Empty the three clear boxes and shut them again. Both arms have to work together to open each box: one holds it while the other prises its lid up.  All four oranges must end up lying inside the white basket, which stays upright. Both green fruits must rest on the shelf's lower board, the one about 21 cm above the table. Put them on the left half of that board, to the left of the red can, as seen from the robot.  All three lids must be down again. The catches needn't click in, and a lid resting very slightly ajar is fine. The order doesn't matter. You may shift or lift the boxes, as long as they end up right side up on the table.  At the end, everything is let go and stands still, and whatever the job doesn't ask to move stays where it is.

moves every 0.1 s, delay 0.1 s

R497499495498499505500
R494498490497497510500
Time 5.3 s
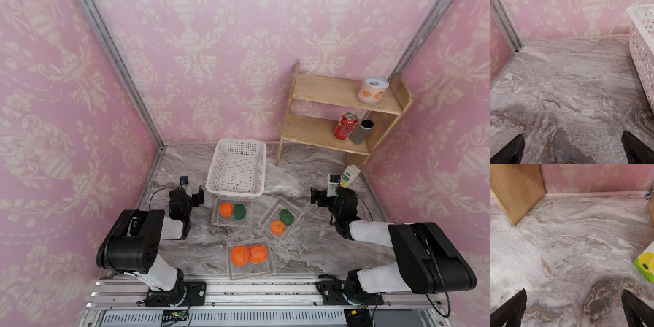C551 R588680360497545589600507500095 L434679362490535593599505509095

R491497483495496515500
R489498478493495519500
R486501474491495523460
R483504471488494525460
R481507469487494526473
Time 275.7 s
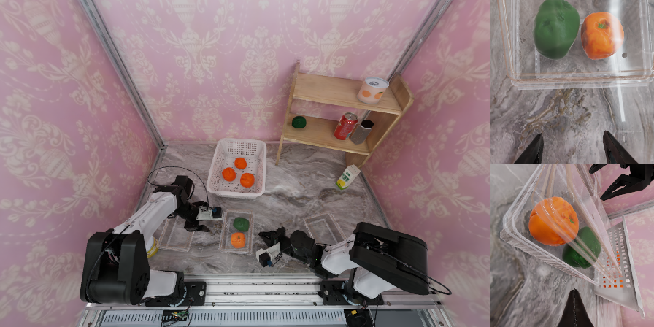C551 R513686311421539547490417554000 L464678320549587496492500400059

R503498492507486495500 L494478493
R503498492508483494500 L496483495
R503497492510480493500 L498487496
R503495493512477493500 L499488497
R501494491513474492500 L499489499
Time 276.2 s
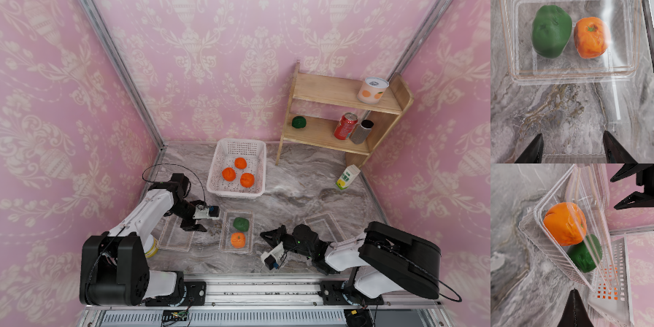C551 R514685310416541536476413543000 L462675319549587494491498400059

R501495489513473492500 L499489500
R502497487513472491500 L499490500
R499499487511475492500 L499494499
R497502487508479493500 L500498499
R496502489506484495500
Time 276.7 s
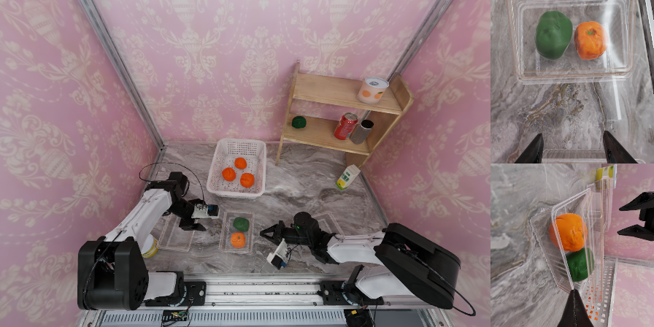C551 R513682310413544521460411522000 L462672319549587495491499400059

R500503492503490496500
R502503494501494498500
R503502496500496499500
R502500497500497500500
R502500498
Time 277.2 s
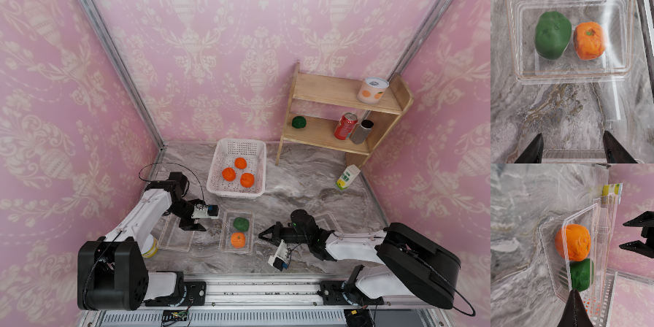C551 R512683307413547514455412515000 L462672319550587495492499400059

R502499498
R501499499
hold
hold
hold
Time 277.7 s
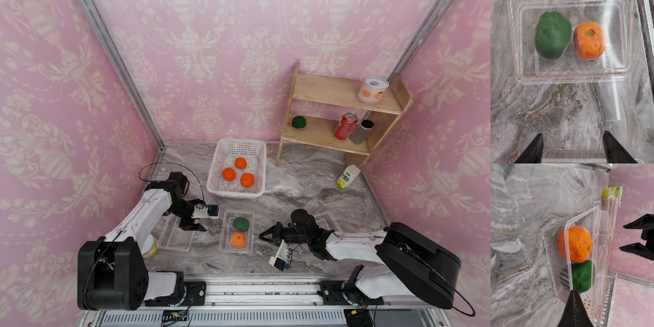C551 R513683307412547512455412514000 L462672319550587495492499400059

hold
hold
R500500506501498500500 L495498504501497499500
R499502511501495500500 L491496507502494498500
R493504512501494500500 L486493512502490498500
R488510507500494499500 L484491515503489498500
